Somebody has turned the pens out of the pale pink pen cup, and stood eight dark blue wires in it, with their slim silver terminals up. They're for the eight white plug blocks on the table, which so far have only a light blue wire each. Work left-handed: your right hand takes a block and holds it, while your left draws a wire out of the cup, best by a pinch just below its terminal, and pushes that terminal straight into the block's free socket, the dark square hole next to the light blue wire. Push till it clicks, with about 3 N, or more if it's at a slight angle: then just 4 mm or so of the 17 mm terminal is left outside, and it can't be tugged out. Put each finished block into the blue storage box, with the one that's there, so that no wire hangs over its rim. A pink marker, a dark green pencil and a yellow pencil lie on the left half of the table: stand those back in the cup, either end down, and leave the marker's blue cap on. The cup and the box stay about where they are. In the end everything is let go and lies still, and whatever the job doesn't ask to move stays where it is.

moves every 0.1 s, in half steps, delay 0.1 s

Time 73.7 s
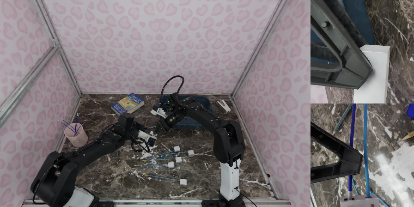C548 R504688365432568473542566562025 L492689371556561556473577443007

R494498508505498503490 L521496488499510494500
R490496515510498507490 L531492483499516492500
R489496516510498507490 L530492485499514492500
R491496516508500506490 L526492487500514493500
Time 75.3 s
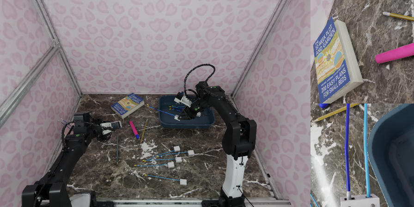C548 R539683391438578501536527589025 L445680372546556569535560428018

R640506576550470481490 L354482513463446438500
R639504577551472482490 L352486514463446438500
R623522569541472480490 L358496511465448439500
R607538560532474478490 L364506510467448443500
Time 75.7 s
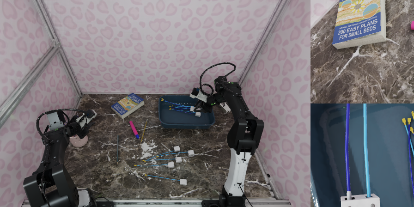C548 R563682405443580519528497596025 L418678376538556573571533438018

R574576544513480475490 L393520511472458449500
R549608527496484471490 L413528513475464456500
R525636513480492466490 L445530516483476469500
R514648512472496463490 L466528520489484478500
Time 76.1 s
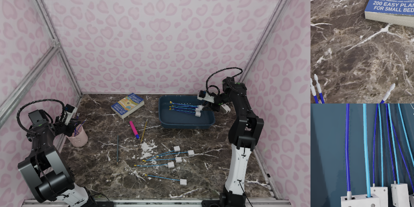C548 R576695414453586521518486597025 L399684378534559573590503456018

R504640508472500466490 L485518519495490487500
R501628506476502468490 L489508519500494493500
R506588499482504477490 L491498516
R508554499489506485490 L492498511
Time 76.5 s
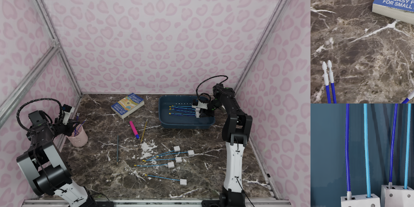C548 R576713415464593511514494599025 L397686380534559573591497460018

R508526499494506491490 L493498507
R504514498495504494490 L494500505
R500514493492504497490 L495500504
R500514490492504497490 L495500504
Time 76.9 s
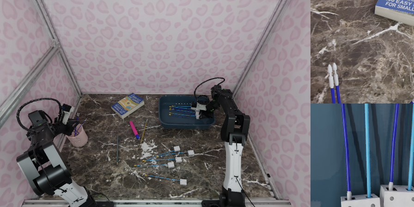C548 R577716417468594511514493599025 L397686380534559573592497460018

R498514489492504497514 L497498505
R498514489491504499508 L498496503
R498512489491502499505 L498494503
R495512489493502500500 L499494502
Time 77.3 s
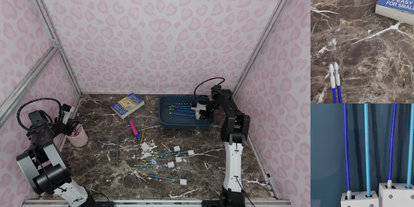C548 R578716417469594511516494599034 L396687381534559573592496460018

R494510491493500500500
R496508492
R496508492
R497486491500500500500
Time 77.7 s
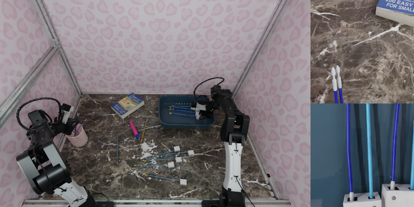C548 R577717416469595510516495599033 L396686381534559574592497460018

R498462489504500501500
R497412483512498501500
R498364479518498503500
R491342460521494505522
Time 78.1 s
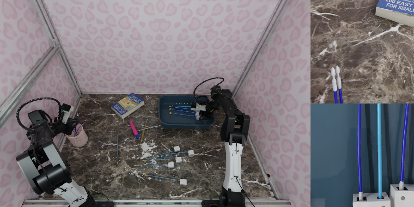C548 R577715414469595508516497599033 L396686381534559574592497460018

R487336442521490508522
R474378401512482514513
R463426374502474518500
R458472354495468521500
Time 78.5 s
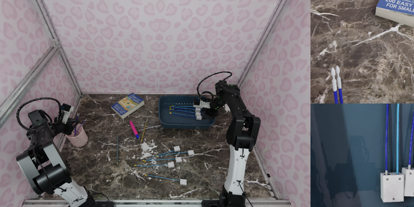C548 R575698402467594510513494599055 L396686381534559574592497460018

R454490356497466522500
R451504361504468522500
R451512371511470522500
R454522385518474523500
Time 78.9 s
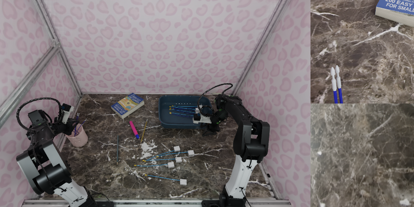C548 R569702374459591491499509600055 L396686381534559573592497460018

R459532398522478520500
R467524436525484517500
R474514465526488516500
R483494503526492511500
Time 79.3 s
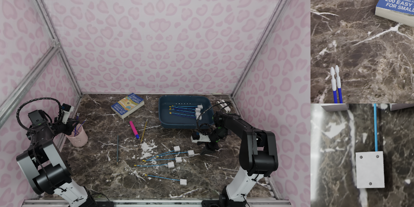C548 R564710353454588485489511599055 L396686381534559573592497460018

R488486514525496510500
R491478520520496509500
R490478515519498508500
R492478511514498508500
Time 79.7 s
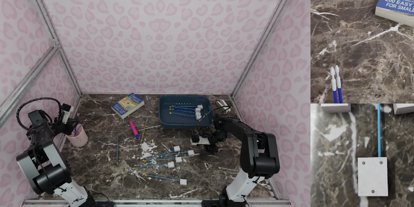C548 R563712353453588488487506599055 L396686381534559573592497460018

R492478511514498508500
R493480507513498506500
R495488504507498505500
R497496500
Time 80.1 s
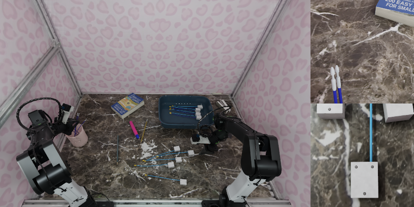C548 R562709354451587493486500599055 L396686381534559573592497460018

hold
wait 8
R495510507503502500500 L500496507502496501500
R489518512506502499500 L500490514505492503500
R477534508 L496488527505486506500
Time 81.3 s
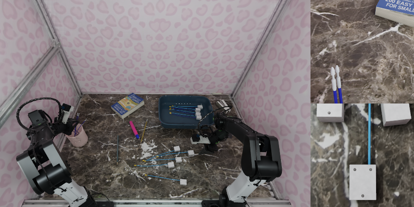C548 R561709355450586494485498599055 L396686381534558574592496460018

R469548503 L494490533507482507500
R470554498500502500500 L493498527507482507500
R474554502500502500500 L491506520505484506500
R485540504500504500500 L489504509504486505500
